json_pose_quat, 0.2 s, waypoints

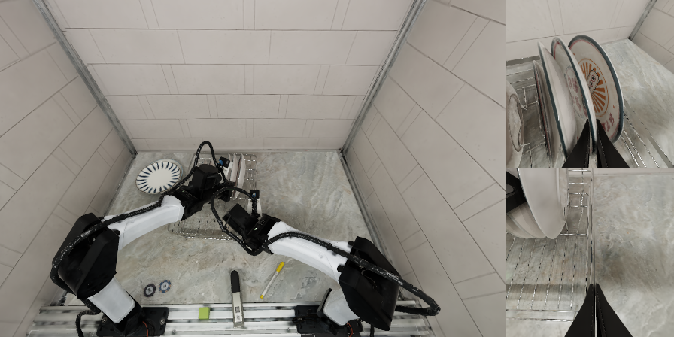R 294 -76 115, 67 -4 -74, -4 -100 1, 2. L 420 12 156, 67 -49 -55, -51 -85 14, 6. Camera -52 -61 806, 65 -1 -76, -1 -100 1
{"right": {"position": [0.294, -0.076, 0.115], "rotation": [0.015, 0.932, -0.018, 0.362], "gripper": 0.002}, "left": {"position": [0.420, 0.012, 0.156], "rotation": [0.185, 0.858, -0.203, 0.434], "gripper": 0.006}}

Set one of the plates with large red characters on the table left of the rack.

{"right": {"rotation": [0.015, 0.932, -0.019, 0.362], "gripper": 0.000}, "left": {"position": [0.420, 0.022, 0.167], "rotation": [0.229, 0.849, -0.186, 0.439], "gripper": 0.000}}
